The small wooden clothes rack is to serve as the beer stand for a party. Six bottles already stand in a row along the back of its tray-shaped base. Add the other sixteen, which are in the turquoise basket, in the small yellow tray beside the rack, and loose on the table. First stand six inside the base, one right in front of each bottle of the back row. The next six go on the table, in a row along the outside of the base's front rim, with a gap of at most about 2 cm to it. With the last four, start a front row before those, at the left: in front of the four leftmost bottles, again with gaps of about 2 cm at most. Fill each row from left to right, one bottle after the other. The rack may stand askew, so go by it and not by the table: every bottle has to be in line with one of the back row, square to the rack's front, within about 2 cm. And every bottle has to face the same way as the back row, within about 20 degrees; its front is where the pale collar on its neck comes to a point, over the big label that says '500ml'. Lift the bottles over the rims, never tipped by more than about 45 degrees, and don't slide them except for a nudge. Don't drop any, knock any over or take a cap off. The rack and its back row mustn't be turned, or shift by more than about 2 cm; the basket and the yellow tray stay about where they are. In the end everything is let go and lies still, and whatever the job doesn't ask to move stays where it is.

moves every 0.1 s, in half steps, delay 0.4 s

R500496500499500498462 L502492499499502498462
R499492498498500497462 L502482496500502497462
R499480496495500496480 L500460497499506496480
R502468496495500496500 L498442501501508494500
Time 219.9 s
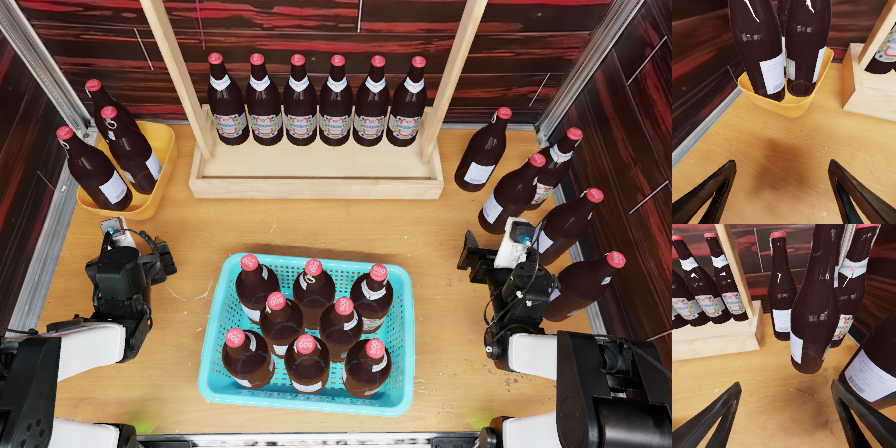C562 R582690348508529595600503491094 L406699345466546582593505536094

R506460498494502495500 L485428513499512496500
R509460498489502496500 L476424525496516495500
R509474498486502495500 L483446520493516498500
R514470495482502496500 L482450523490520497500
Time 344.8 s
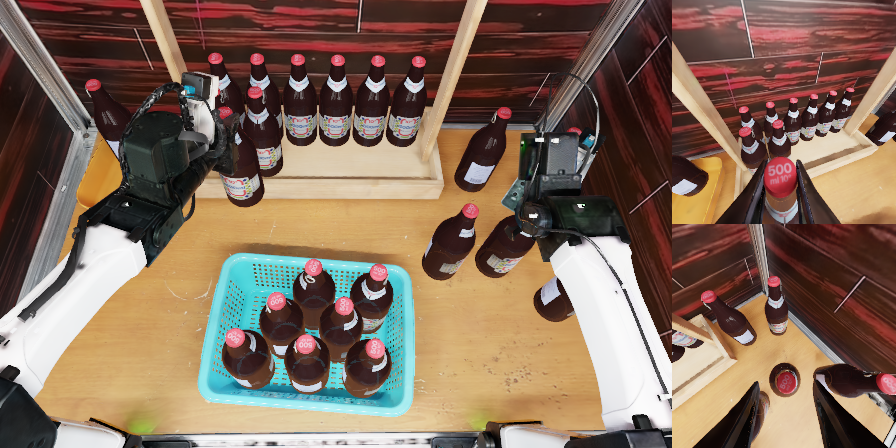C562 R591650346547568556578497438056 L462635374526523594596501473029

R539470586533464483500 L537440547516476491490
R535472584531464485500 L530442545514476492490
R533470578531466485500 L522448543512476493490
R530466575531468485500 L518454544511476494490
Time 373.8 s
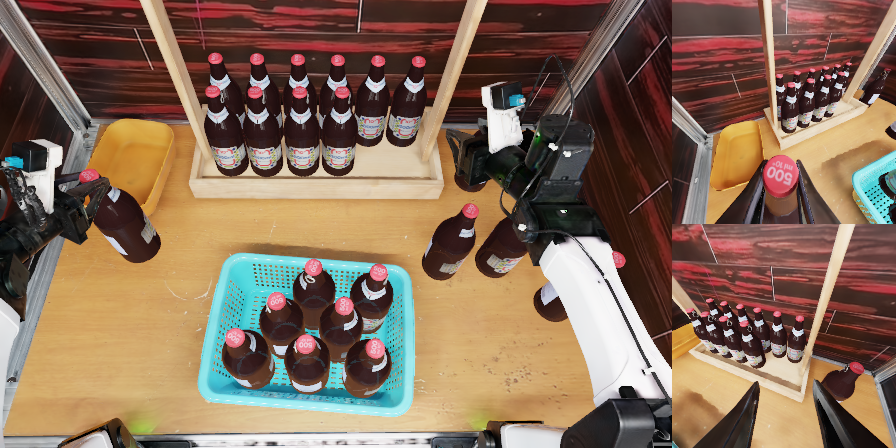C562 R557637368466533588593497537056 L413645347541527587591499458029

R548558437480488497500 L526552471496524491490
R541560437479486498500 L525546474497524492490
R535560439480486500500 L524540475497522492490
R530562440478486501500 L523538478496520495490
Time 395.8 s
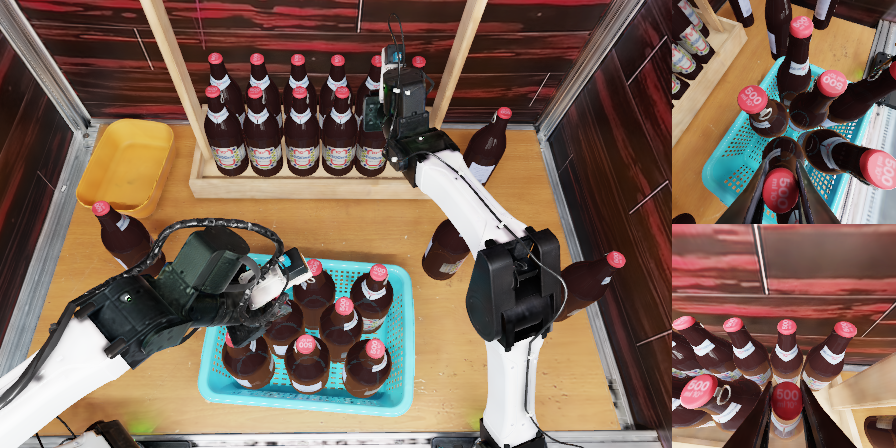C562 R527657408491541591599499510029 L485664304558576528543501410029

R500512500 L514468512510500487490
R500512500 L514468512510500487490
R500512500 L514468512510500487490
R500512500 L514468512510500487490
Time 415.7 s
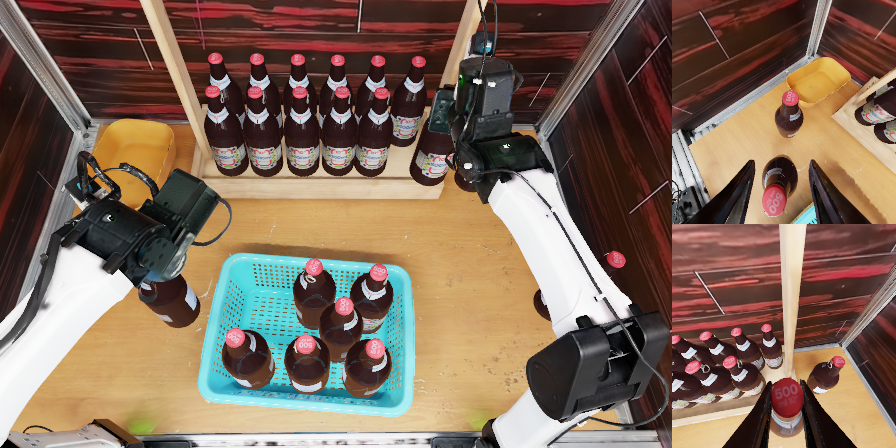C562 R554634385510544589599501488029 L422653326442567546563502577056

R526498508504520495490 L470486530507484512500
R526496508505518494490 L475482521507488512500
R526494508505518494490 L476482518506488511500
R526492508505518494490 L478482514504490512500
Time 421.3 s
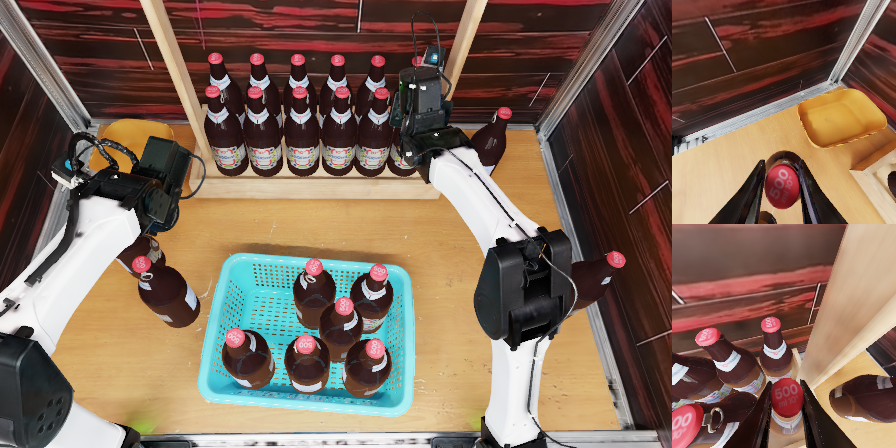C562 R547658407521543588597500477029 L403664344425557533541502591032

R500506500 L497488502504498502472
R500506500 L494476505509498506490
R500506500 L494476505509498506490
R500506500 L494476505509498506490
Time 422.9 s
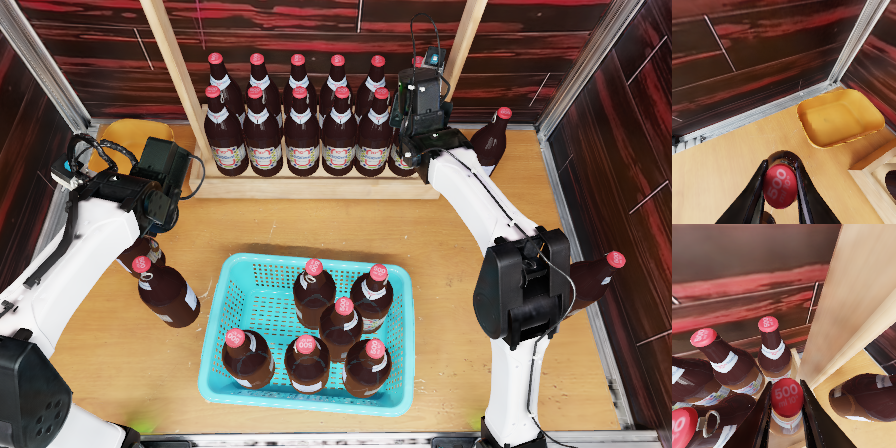C562 R547659407522543588597500476029 L403664344425557534541501591029

R500504500 L504474505503516500490
R499504498 L505472506503520500490
R499504498 L509478508502520499490
R500504500 L510486513498520497490
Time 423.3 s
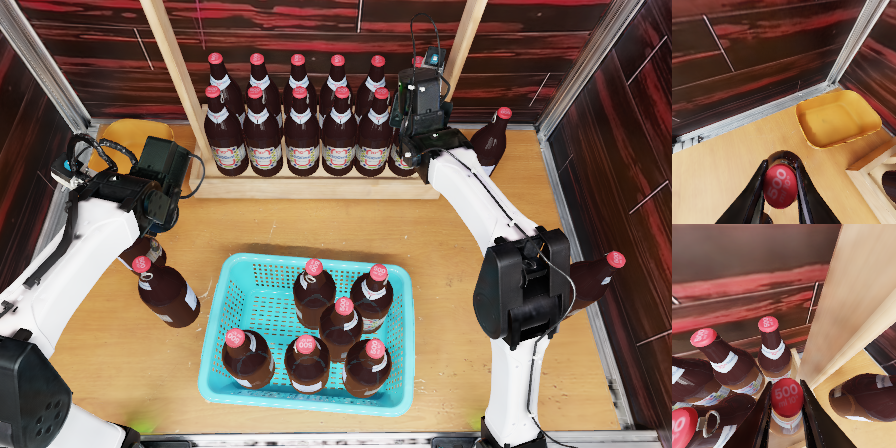C562 R547659407522543588597500476029 L403664345425556534541499591029

L513494518498520497490
R500504500 L516498518498520494490
L517502513495520494490
R500504500 L518506511492522493490
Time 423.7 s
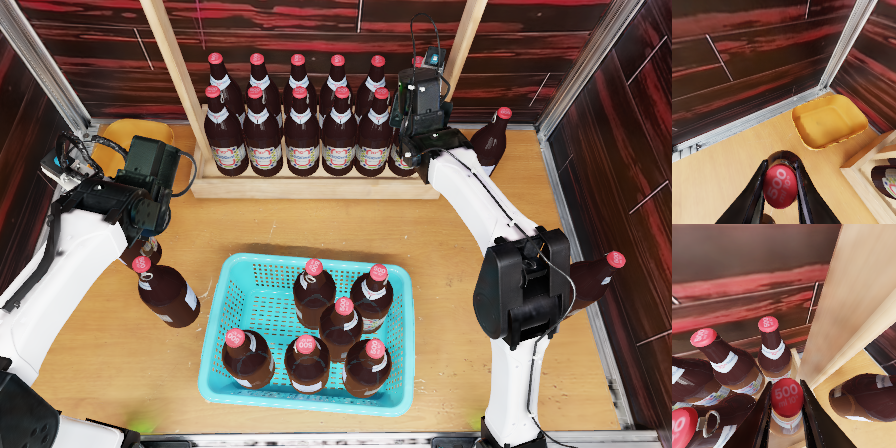C562 R547659407522543588597500476029 L403658344427554541547497588029

L517508510492518493490
L517510513494514492490
L516512515498512491490
L515512517498510491490
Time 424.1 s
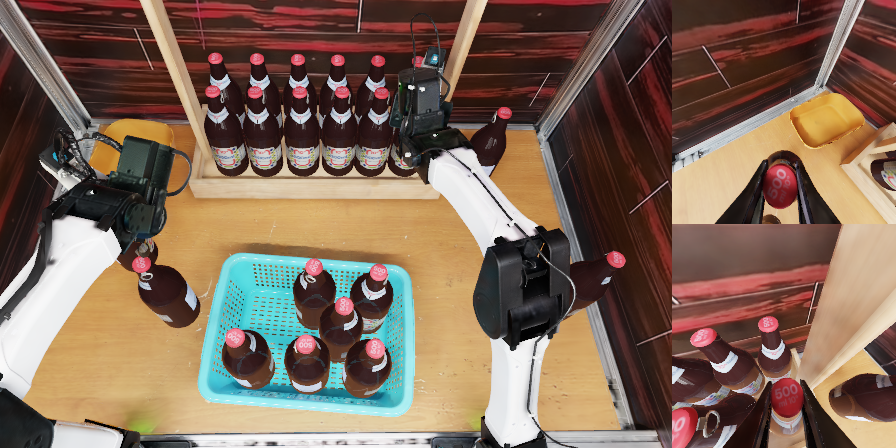C562 R547659407522543588597500476029 L403656344428554545553500585029

L513512515500508490490
L513510515500508490490
L513508515501506492490
L511506512502506493490
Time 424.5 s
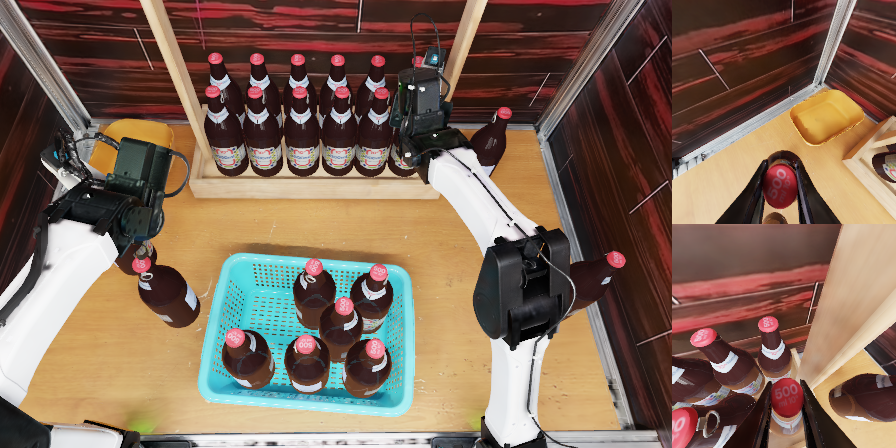C562 R547659407522543588597500476029 L404656344429554546556503583029

L507504510
L505502506
hold
hold
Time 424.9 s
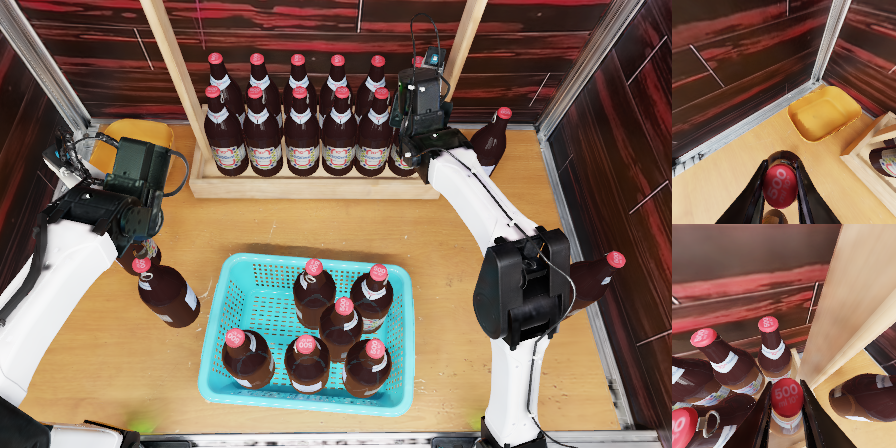C562 R547659407522543588597500476029 L404657344432556547558502582029

hold
hold
hold
hold
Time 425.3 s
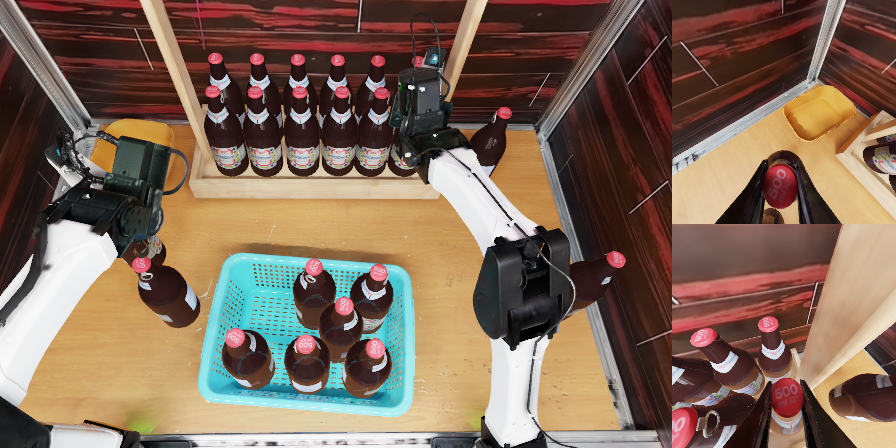C562 R547659407522543588597500476029 L405657346434557549559500581029

hold
R499502498499500498529 L502494503500504500490
R499502498499500498529 L505490504500508500490
R500504497499500498525 L513480510502516499490
R503534488486500495500 L519472516505524496490
R503542478480500493500 L529464523509536496490
R503532470480500493500 L539458529511544494490
R501508457480500493500 L547456537514552495490
R497482445481500494500 L553454545515558494490
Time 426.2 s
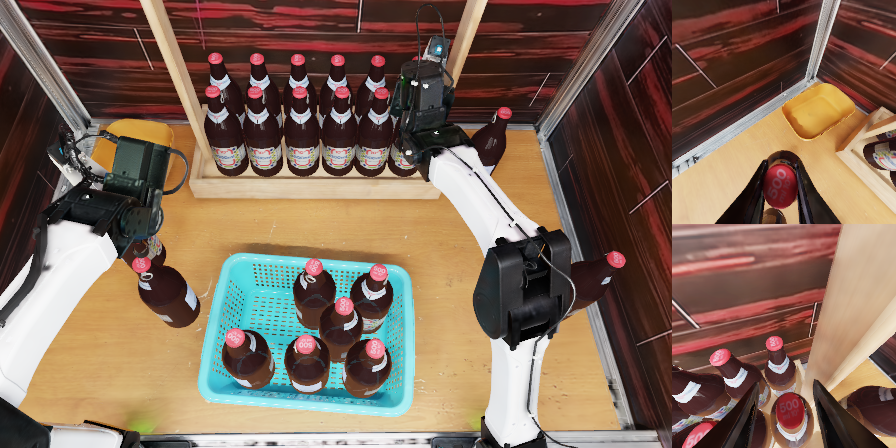C562 R546652410521535591597505476056 L406657346435558550562502578029

R491458434484504495500 L560454550518562494490
R489442428485508496500 L566450553520564493490
R500452436485518496500 L572444554522566493490
R516468444485526496500 L576438556524568492490
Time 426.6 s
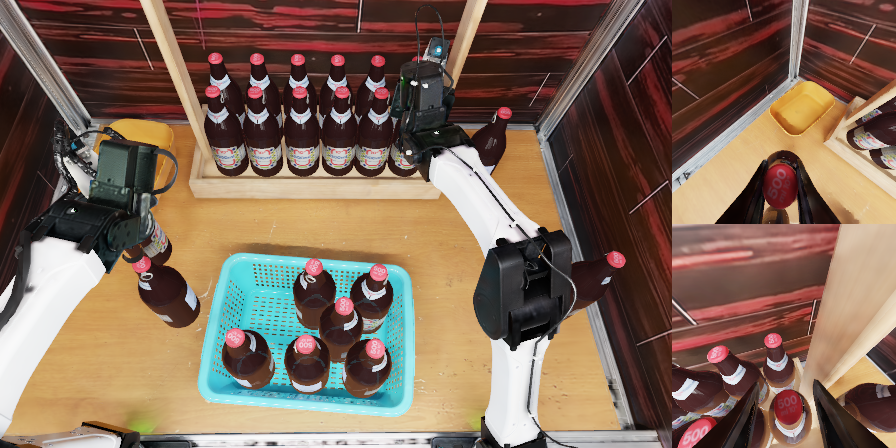C562 R547653409521537591597503476056 L410653347445557560574500567029

R545498450482534496500 L578432555527570493490
R568522454480540497500 L579426553530572493490
R583538461480542497500 L582422551531574492490
R588540467483542497500 L586418549531576492490
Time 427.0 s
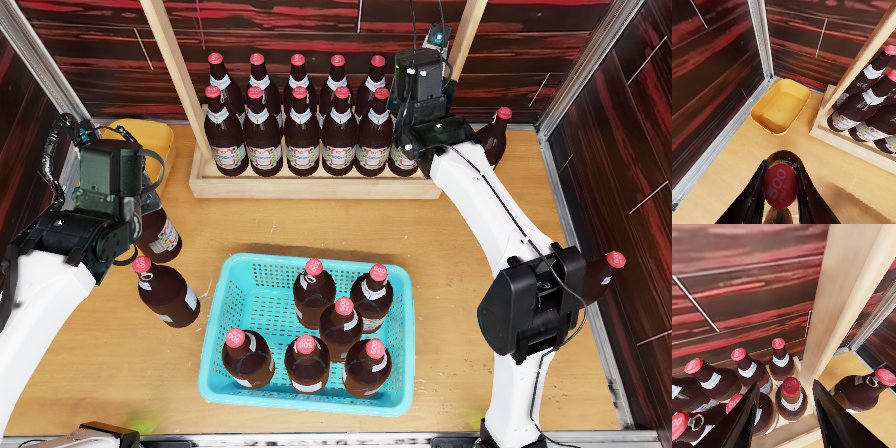C562 R544640402524537590596503473056 L417652351464558573590501544029

R590542473483538497500 L590416548533578491490
R588544477485536496500 L593410545534580489490
R579550482485532496500 L597406548536582488490
R571556482483528497500 L598400549537582490490
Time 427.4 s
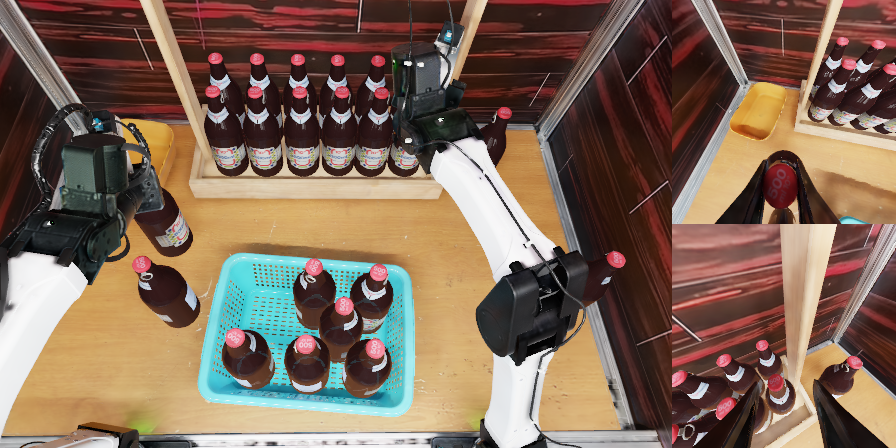C562 R550639398538539584591504458056 L423651355485559579598501519029

R564564485482526496500 L600398551536584488490
R560570488479524495500 L599398546536584488490
R556574488479522495500 L599404539534586485490
R553574488478520497500 L600414528529588486490
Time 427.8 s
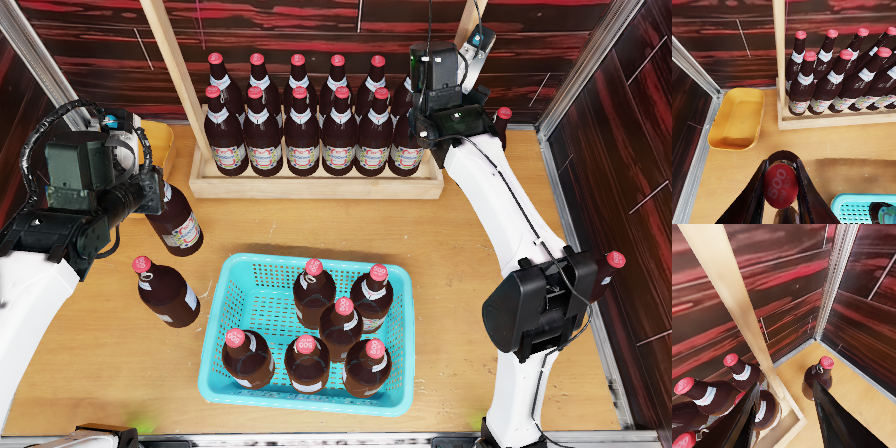C562 R562639396550538577582506444056 L430651356507560580600500491029

R549570489478518497500 L600422521525588484490
R546568488478518497500 L601426512524590482490
R540566487479516495500 L600428508521590482490
R536560488479514495500 L598428502519592479490
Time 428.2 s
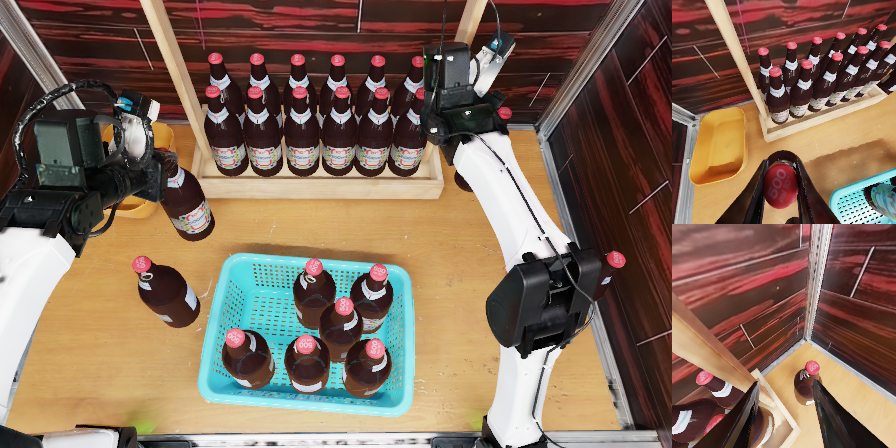C562 R570641396558538572576507435056 L437646361529557577594500465029

R532556486479512495500 L589436499517582480490
R530556487479512495500 L578446495513574480490
R528556487479510495500 L566458491510562483490
R523554488479510495500 L557464490507554482490
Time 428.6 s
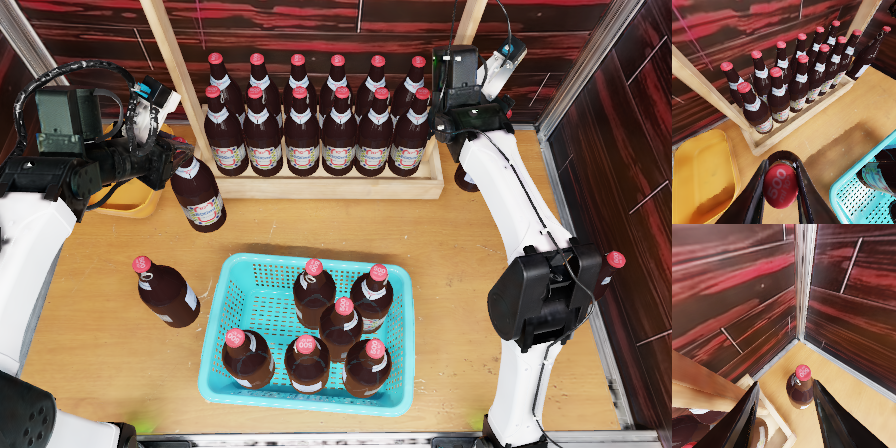C562 R576644396562539568571507430056 L444645365549558565580501440029

R519550489479508495500 L553464488505546479490
R515550487479506495500 L550464488505542479490
R512550486479506495500 L549462489505540476490
R512548486479506495500 L549460489507538475490
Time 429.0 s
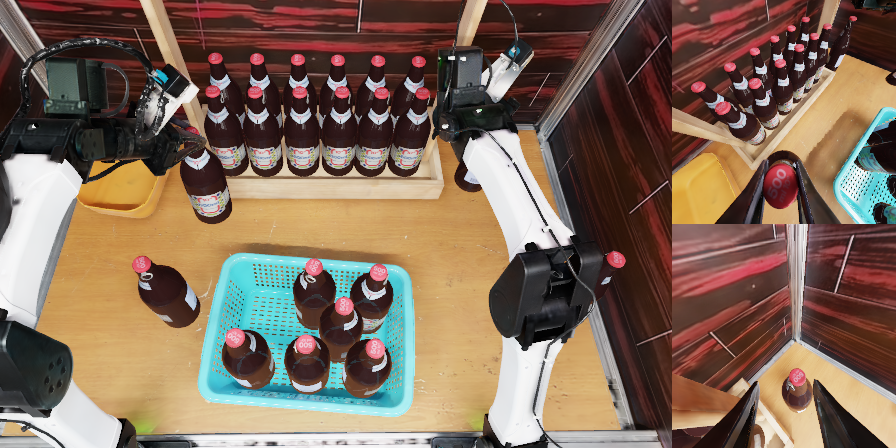C562 R578646396564540566569507428056 L448644368559560555567503425029

R512548486479504495500 L547462490507534475490
R510548487479504495500 L547462490504532475490
R509544488479504495500 L546458488505530474490
R506538488482502496500 L548458487506528471490
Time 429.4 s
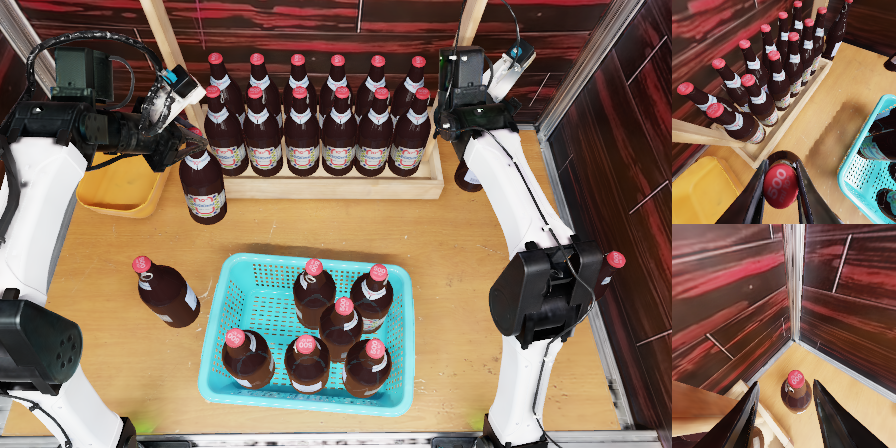C562 R580646396565539565568508427056 L449647369559565548560505420029

R503524490489502498500 L547456486506526471490
R501504494 L547458486505526469490
R502496496 L547456486505526469490
R502494499 L548456487506526468490
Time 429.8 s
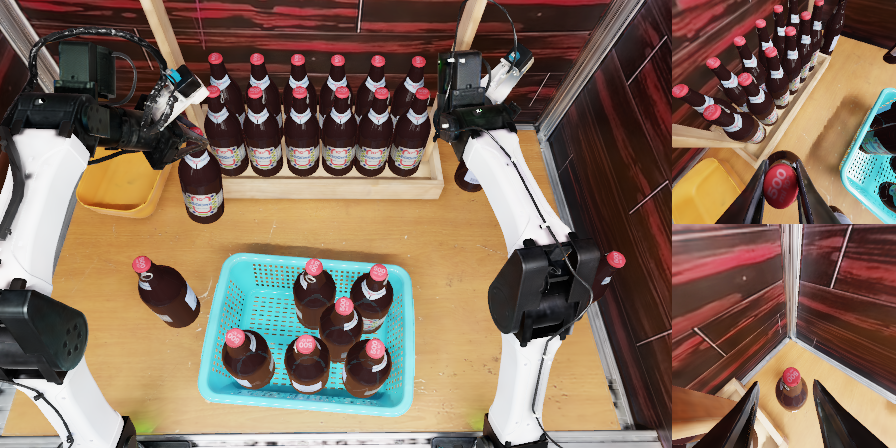C562 R580649396567541562567504426056 L449648370559567546557506418029

R500494500 L548456487506524468490
R498492501 L545460484505524469490
R500494500 L541464485504522472490
R500494500 L537468485504518475490
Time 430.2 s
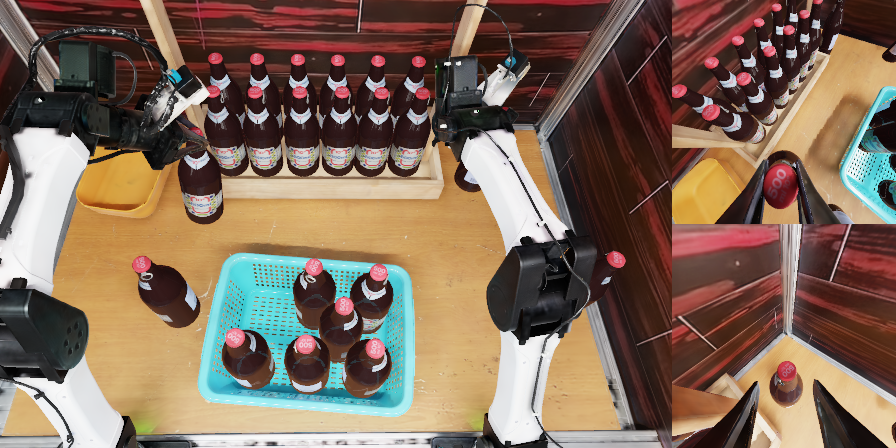C562 R581653395568544559566499425056 L449647370559567545556506417029

R500494500 L531474485501516477490
R498494501 L528480487500514480490
R498494501 L523482488500512483490
R500494500 L520486490499510486490
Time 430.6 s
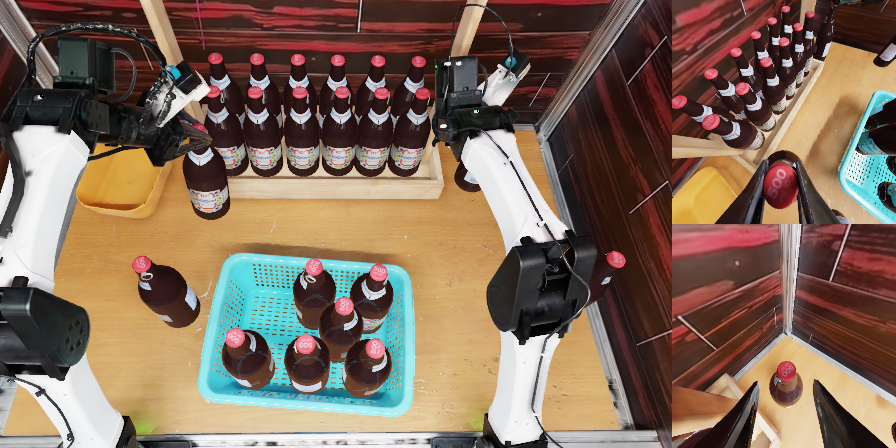C562 R581653394568544559566499425056 L451645370564563544553506415029

R500494500 L514488492500508490490
R498494501 L511492494500504493490
R500494500 L506496498
R500494500
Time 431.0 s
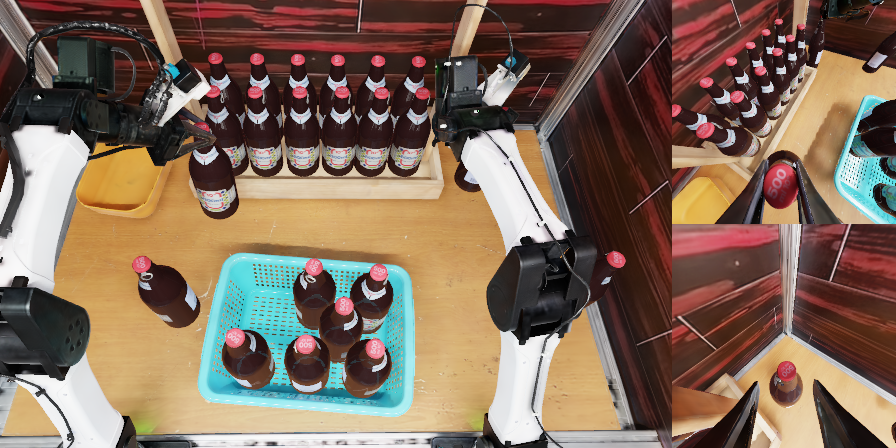C562 R581653394568544559566499425056 L453643369569560542550503413029

R500494500
R500496500
R500496500
hold
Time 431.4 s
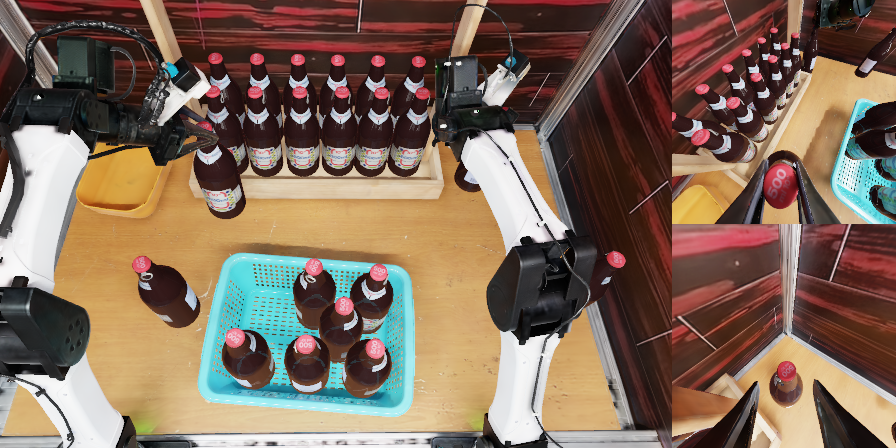C562 R581653395568544559566499425056 L454642368572557540548502412029

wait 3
R504500502 L488508501
R508502504 L478512504
R512508506 L463522507
R513514508 L450534512
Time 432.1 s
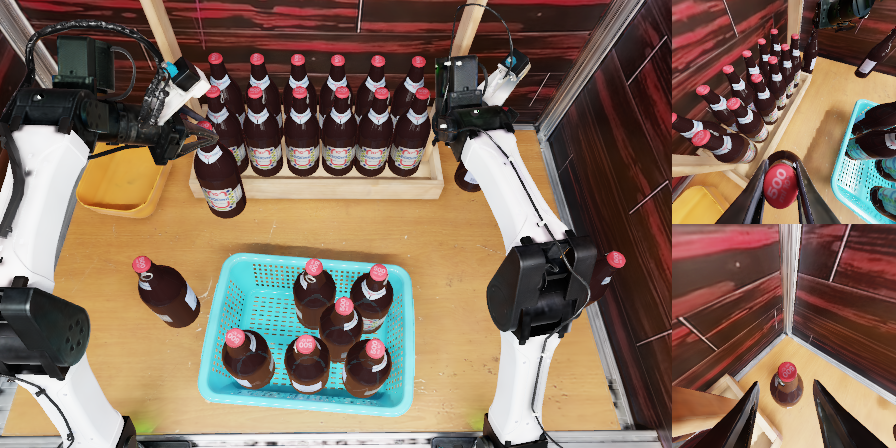C562 R581652395568544559566499425056 L454642368572557540548502412029

R512524509 L460550513
R508532511 L476562511
R507538512493496498500 L495568506
R509540516493496498500 L504568505
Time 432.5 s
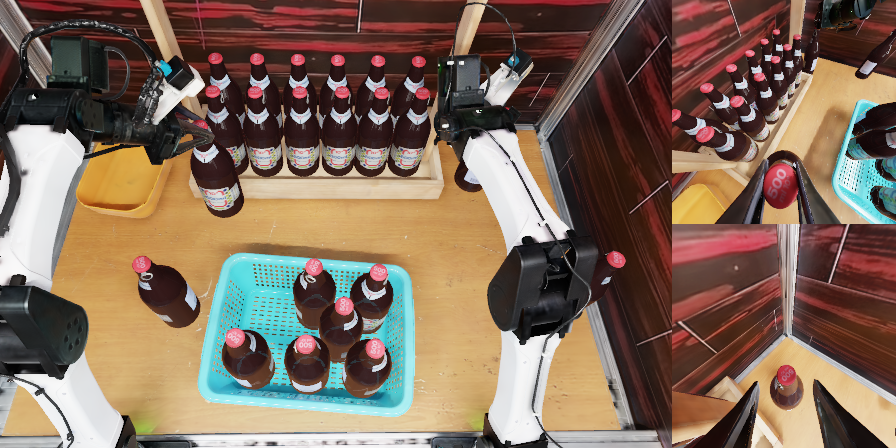C562 R582652395568544559566500425056 L453642369572556541548501413029

R507548517492496499500 L508560504
R509554518492496499500 L508554504
R507560520490494500500 L508546504
R505568521487494500500 L507542502
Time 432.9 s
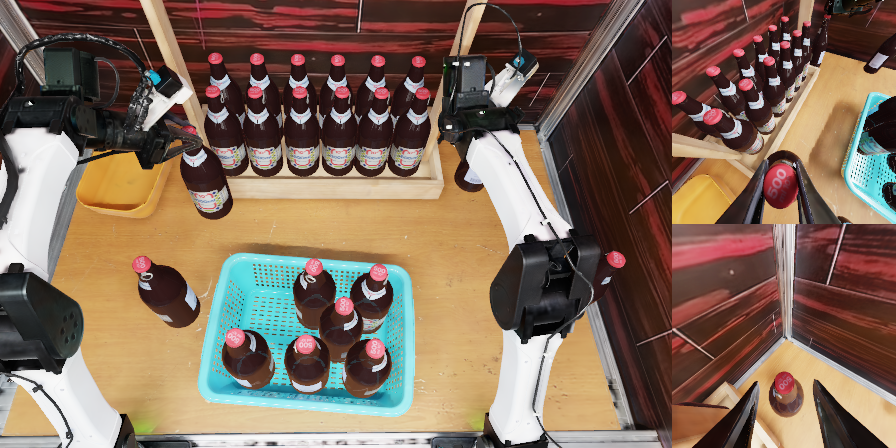C562 R584652396569542559564502424056 L446650371571557542550501414029

R504570522487494500500 L506538498
R503570520487494500500 L505536496
R501566519487494500500 L505534494
R500564517487494500500 L505528494
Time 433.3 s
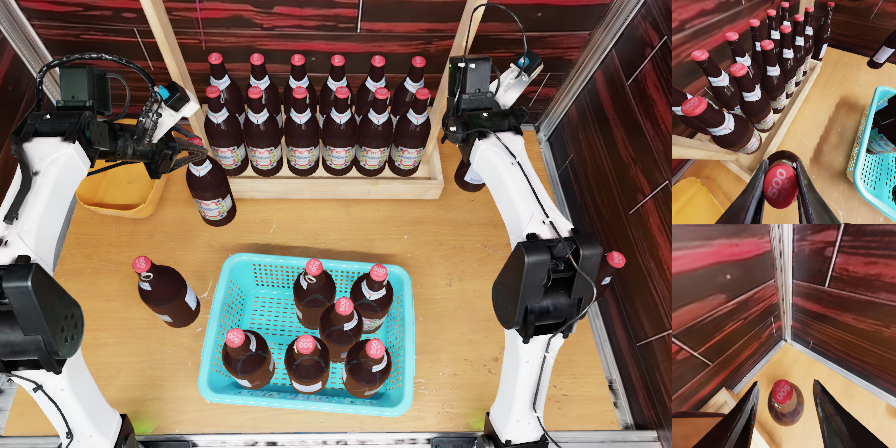C562 R587653397569540560564504423056 L446658372571557541550501413029

R499560516487494500493 L505524494
R498560514487494500493 L505520494
R496558511487494500481 L505516494
R494558512486494501485 L506512491
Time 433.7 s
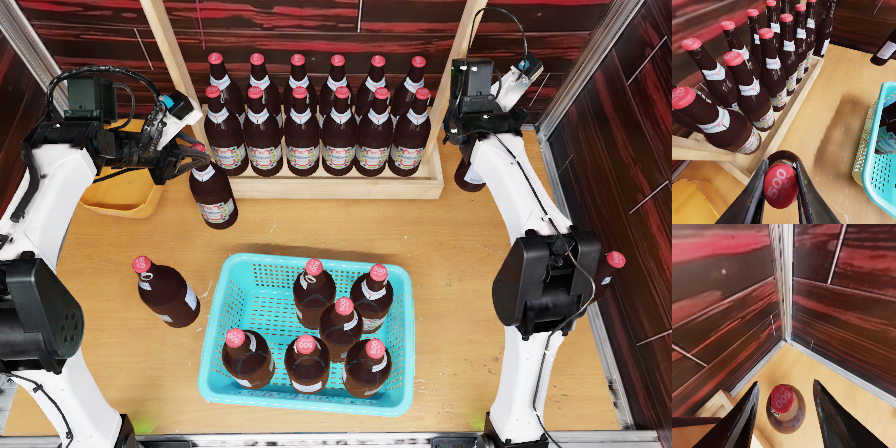C562 R588655398570540559564504423056 L446662373571557541550501413029

R494556509486494501492 L504512489
R494554509486494501500 L504512489
R496546508487494500500 L506512488
R498532504490496500500 L504512489
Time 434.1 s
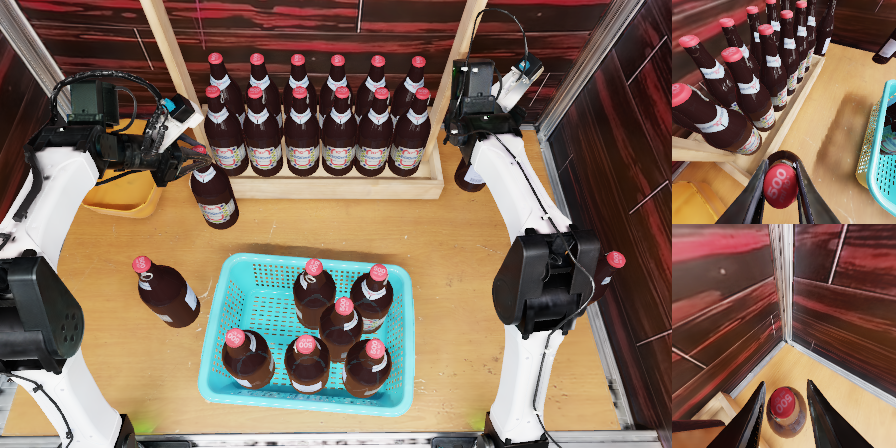C562 R589656399570540560564504423040 L446664374571556542550502413029

R498516501496498501485 L503512488
R499502498500500500485 L502512489
R499498498500500500492 L502512489495502504490
R499498498500500500493 L500512490494500502490
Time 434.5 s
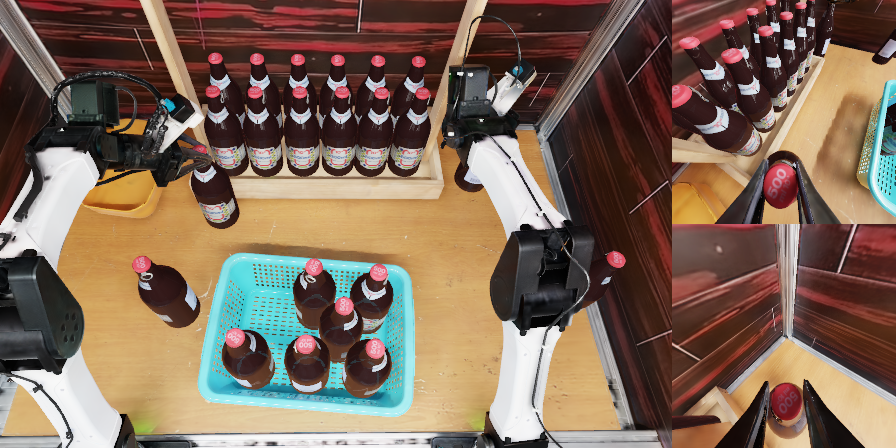C562 R588661400568543559565500424036 L447664374572556542549502413029

R499498498500500500493 L498512491494500502490
L498512491494498502490
R500478500507502500472 L498512494492498503490
R503464500512502499490 L498512494492498503490
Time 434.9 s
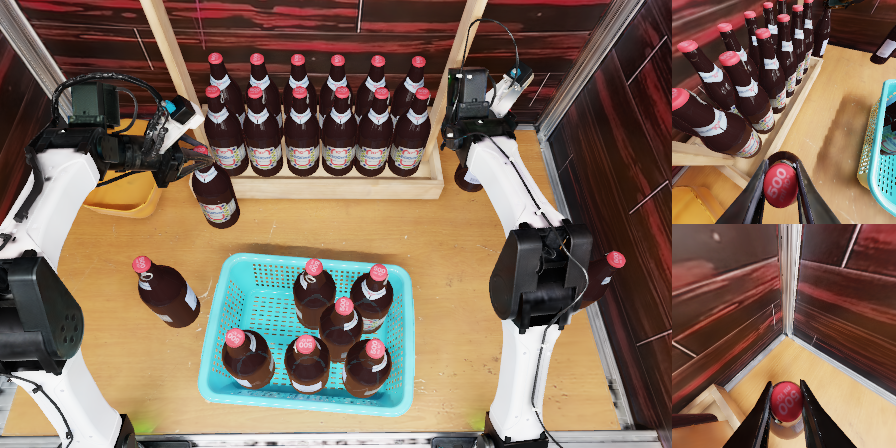C562 R588663401568544559566499425029 L447664373572555542548503412029

R504450502516504498490 L496512495491498502490
R504448502517504500490 L496512495491498502490
R504448502517504500490 L496512495491498502490
R504448502517504500490 L496512495491498502490
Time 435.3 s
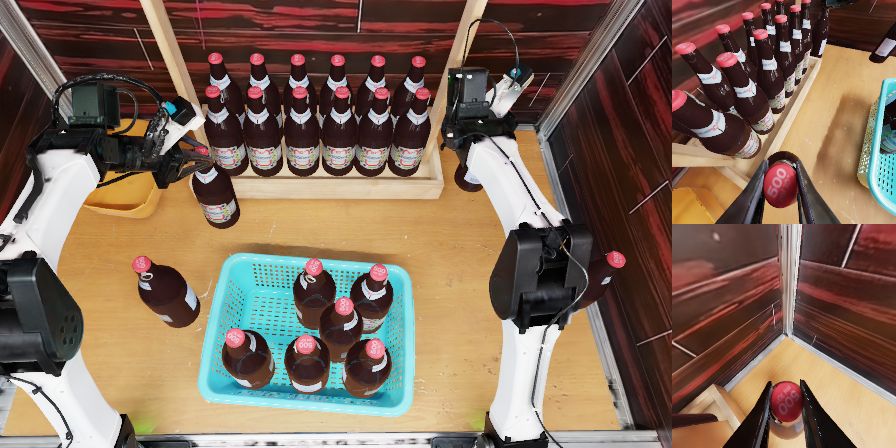C562 R588663401568544559566499425029 L447664373573555542547504412029

R504448502517504500490 L496512498491496502490
R504448502517504500490 L496512498494496502490
R504448502517504500490 L496510501496496501490
R504450502516504498490 L496510501
R504450502516504498490 L496510501
